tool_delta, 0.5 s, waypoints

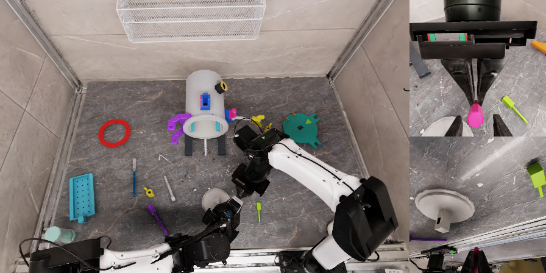R 115 741 170, -29 88 -38, 80 0 -60, 6. L 88 719 132, 57 38 73, 79 1 -61, 28. Camera 838, 0 89 45, 100 0 0

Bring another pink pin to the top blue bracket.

R500500500500500499494 L503498508500502498501
